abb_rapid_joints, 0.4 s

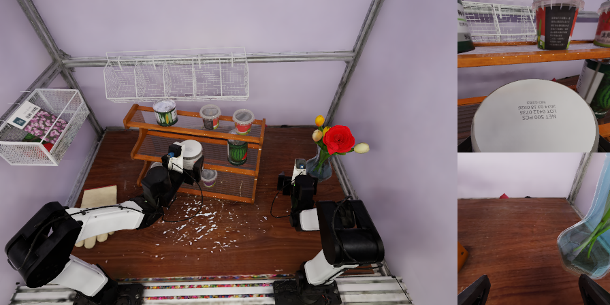R joints 0 88 20 48 10 0, 383 -331 105, 93 -16 -34, -15 -99 7, 92. L joints -39 87 38 45 -17 0, 380 58 237, 92 -39 -6, -39 -92 0, 82. Camera -143 -65 871, 65 -1 -76, -2 -100 0
T_ROB_R: MoveAbsJ [0.2,88.4,20.0,48.3,10.0,-0.1], vmax, fine, tool0;
T_ROB_R: g_MoveTo 92.0;
T_ROB_L: MoveAbsJ [-38.8,86.7,38.5,45.3,-16.9,0.1], vmax, fine, tool0;
T_ROB_L: g_MoveTo 82.0;

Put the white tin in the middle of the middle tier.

T_ROB_L: MoveAbsJ [-34.9,96.0,46.2,47.1,-12.4,0.2], vmax, fine, tool0;
T_ROB_L: g_MoveTo 77.0;
